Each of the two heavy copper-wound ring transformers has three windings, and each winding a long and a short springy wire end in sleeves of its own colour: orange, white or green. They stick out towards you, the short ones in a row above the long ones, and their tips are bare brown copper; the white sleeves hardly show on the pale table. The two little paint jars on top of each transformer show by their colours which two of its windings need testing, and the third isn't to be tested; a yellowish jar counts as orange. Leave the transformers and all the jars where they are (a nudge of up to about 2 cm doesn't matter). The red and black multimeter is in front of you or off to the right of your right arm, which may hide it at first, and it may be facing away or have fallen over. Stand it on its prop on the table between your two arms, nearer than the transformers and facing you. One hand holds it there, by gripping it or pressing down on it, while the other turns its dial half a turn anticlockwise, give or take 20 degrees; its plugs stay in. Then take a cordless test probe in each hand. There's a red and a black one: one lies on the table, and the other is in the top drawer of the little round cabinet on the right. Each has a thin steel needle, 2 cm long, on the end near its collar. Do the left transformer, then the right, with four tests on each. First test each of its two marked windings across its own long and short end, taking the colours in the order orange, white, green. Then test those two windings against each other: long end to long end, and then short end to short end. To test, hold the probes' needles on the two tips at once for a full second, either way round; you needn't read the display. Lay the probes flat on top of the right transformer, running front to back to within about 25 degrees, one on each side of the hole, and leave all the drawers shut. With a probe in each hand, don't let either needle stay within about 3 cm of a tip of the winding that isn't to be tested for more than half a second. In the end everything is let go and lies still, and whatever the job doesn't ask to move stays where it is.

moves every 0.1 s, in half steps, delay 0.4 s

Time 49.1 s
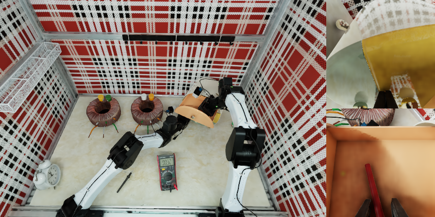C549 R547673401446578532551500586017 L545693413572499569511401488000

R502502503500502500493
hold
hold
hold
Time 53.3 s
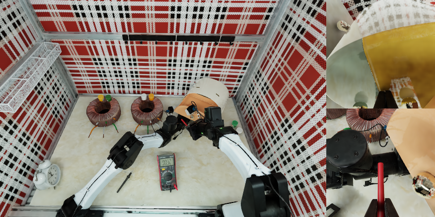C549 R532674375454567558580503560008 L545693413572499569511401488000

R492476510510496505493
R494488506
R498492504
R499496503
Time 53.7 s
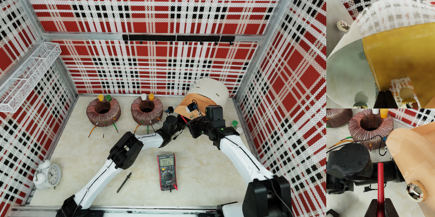C549 R531668376452561563580500560008 L545693413572499569511401488000

hold
hold
hold
R510504515
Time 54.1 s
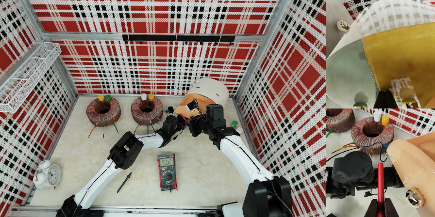C549 R530666377450558564579499562008 L545693413572499569511401488000

R516510528
R523518540
R528524544
R530518547
R529510548
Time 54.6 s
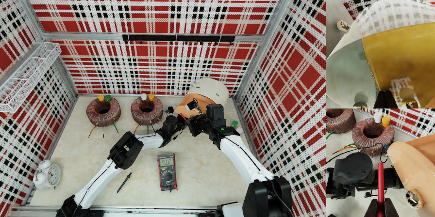C549 R529665378450558564578500562008 L545693413572499569511401488000

R530508554
R536512556
R539516558
R541518560
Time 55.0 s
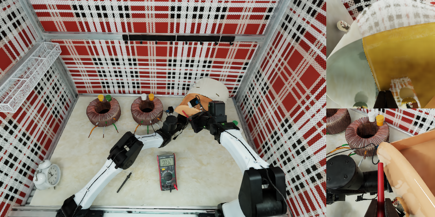C549 R533668384450558564579501561008 L545693413572499569511401488000

R539518558 L483488485
R538520552 L465476468
R535522544495500496493 L452462455
R533524541495500496493 L449428454507500493500
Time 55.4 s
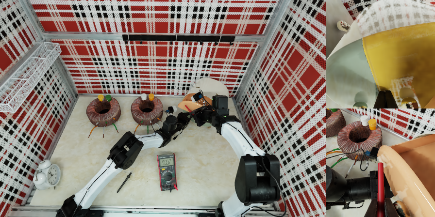C549 R538668393449557564579501562008 L545693413572499569511401488000

R529524534495500496493 L450410451512502497500
R528526529493498497493 L445414447514502503500
R521526515493498497493 L442434442514506517500
R516526506493500497493 L441454438516510528500
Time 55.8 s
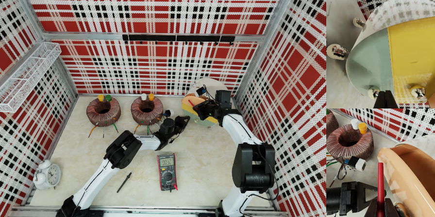C549 R542668402449556565579500562008 L540697408572506569516402493000

R512524497493500497493 L454470446513512527500
R512524497493500497493 L451488446512512533500
R511524498493500497493 L445504445508512538500
R511524498493502497493 L442514442504512540500
